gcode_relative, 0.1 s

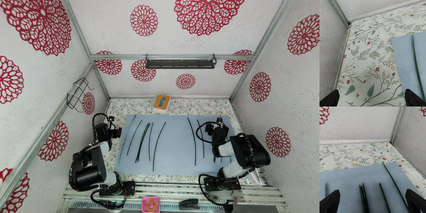R 351 -357 100, 90 -34 -26, -33 -94 10, 93. L 368 382 97, 85 6 -52, -9 -96 -26, 93. Camera -155 46 901, 66 -1 -75, -4 -100 -2

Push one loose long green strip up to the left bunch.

T2 G91 G1 X-4.0 Y-4.2 Z-0.7 A2.8 B3.9 C-7.3 S92.6
